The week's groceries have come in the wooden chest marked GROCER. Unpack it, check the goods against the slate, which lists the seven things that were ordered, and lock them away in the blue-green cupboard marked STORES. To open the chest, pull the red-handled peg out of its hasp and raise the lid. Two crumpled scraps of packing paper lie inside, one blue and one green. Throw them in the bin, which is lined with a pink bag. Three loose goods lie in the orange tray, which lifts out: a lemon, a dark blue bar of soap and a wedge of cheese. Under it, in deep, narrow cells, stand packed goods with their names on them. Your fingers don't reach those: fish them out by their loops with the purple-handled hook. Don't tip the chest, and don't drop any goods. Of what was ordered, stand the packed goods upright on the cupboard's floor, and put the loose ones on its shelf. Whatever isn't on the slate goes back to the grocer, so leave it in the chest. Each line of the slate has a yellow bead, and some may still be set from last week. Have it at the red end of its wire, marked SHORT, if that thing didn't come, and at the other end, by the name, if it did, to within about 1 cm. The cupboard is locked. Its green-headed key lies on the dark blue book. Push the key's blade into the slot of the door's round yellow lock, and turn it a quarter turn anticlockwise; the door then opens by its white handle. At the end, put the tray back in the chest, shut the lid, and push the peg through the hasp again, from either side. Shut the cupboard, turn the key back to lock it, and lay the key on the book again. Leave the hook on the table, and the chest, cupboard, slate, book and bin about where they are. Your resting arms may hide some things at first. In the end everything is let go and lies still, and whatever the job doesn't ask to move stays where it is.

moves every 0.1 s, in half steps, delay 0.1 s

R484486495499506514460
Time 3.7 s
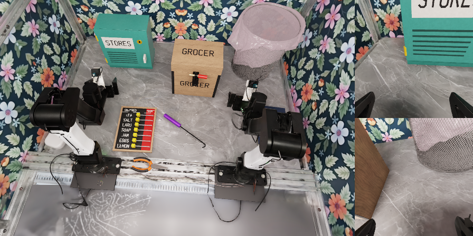C563 R578698385492542590599517501095 L419692400495525597600504505094

R469472490496512528460
R455458487494516540475
R451454485493518547495
R455462485489522551500
R457462487487524553500
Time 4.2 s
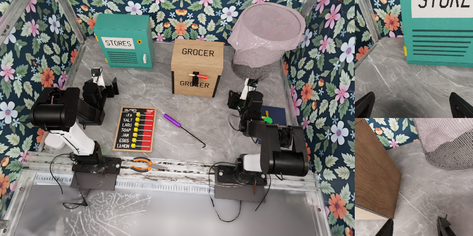C563 R570691382489542590593536495051 L419692400495525597600504505094

R457458489487526553500
R457454489489526553500
R457454489489526553500
R459456488489528553500
R459454488489528553500
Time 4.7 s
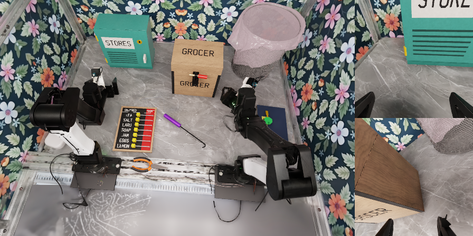C563 R560684379486543589577561482051 L419692400495525597600504505094

R461450488489528553500
R461448488491528553500
R461446488491528551500
R461448488491528551500
R461446488491528551500
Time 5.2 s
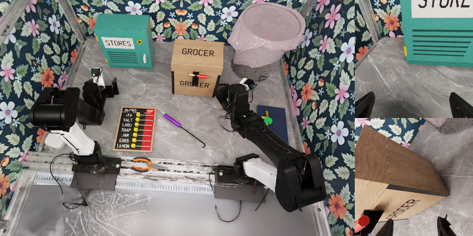C563 R550676377484545588552579469051 L419692400495525597600504505094

R463444488493528551500
R461442486493528551500
R463440486493528553500
R463440488493530553500
R463442488493530553500
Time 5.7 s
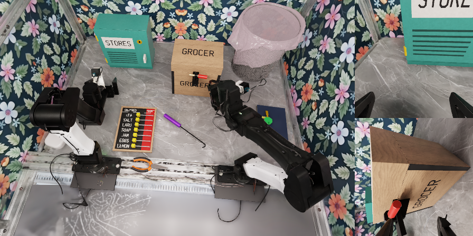C563 R540667374481544588522589460051 L419692400495525597600504505094

R463444488493530551500
R480462493494524536500
R496478498495518520500
R508490502499514510500
R504490502500508504500
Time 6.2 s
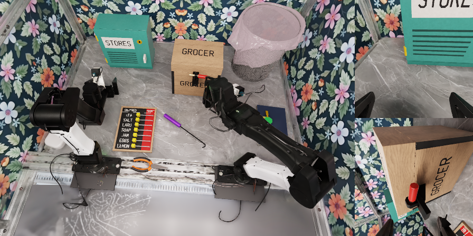C563 R535661372481543588499590456051 L419692400495525597600504505094

R500488502
R500488502
R498488502
R498490502
R498494502
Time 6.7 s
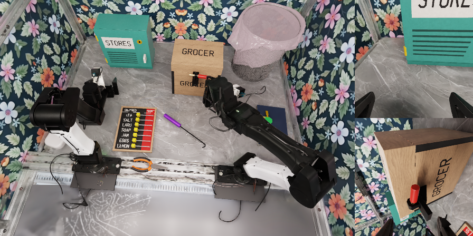C563 R535660372483542589497590456051 L419692400495525597600504505094

hold
hold
hold
R495510520500500500482
R492520539500500500482
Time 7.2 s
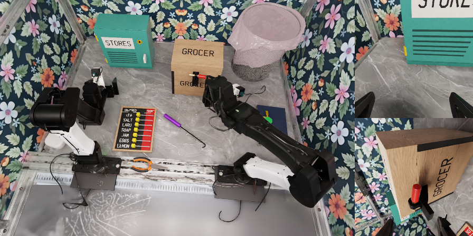C563 R535660372483543589497590456043 L419692400495525597600504505094

R492516539500500500491
R490506541
R486494539508496506500
R486492537508496506500
R486496533508496504500
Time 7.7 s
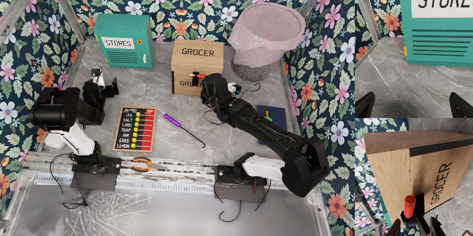C563 R534666379486546588498588453034 L419692400495525597600504505094

R486492529508494504500
R488490529508494504500
R491488523506494504500
R491488521506494504500
R491490521506494504500
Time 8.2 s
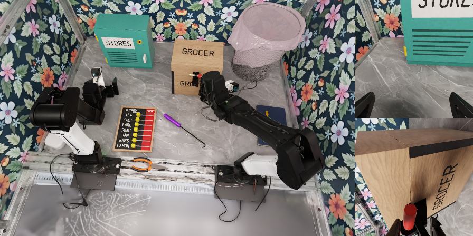C563 R533667383486545588497589454034 L419692400495525597600504505094

R491494523506494504500
R491498525506496502500
R491494519506496502500
R493490514506494502500
R495484510506494504500
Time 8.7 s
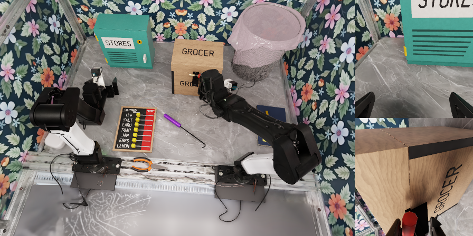C563 R532669385486546588497589454034 L419692400495525597600504505094

R494484508506496504500
R494486508506496502500
R496488506506496502500
R496490506504496502500
R498494504
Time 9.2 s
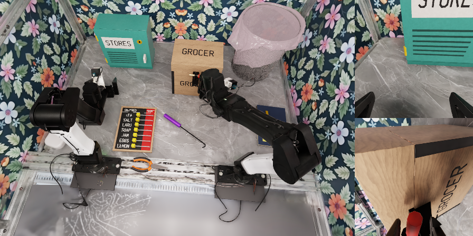C563 R532667386484544589497590456034 L419692400495525597600504505094

hold
hold
hold
hold
R500500500500500500493
